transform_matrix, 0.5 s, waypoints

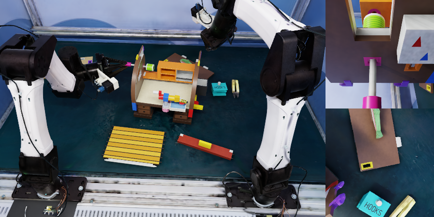R 440 -177 217, 48 7 -88, 61 -74 28, 35. L 411 137 142, 36 -93 0, 1 0 -100, 13. Camera -296 -34 686, 67 3 -74, 4 -100 0
right matrix: 0.630 0.612 0.477 0.440 0.668 -0.741 0.067 -0.177 0.395 0.277 -0.876 0.217; gripper: 0.035
left matrix: -0.933 0.008 0.359 0.411 -0.359 0.000 -0.933 0.137 -0.007 -1.000 0.003 0.142; gripper: 0.013

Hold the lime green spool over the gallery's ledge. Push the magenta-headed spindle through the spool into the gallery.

right matrix: 0.832 0.252 0.494 0.425 0.259 -0.964 0.055 -0.253 0.491 0.082 -0.868 0.188; gripper: 0.036
left matrix: -0.933 0.007 0.361 0.411 -0.361 0.000 -0.933 0.137 -0.007 -1.000 0.003 0.142; gripper: 0.000
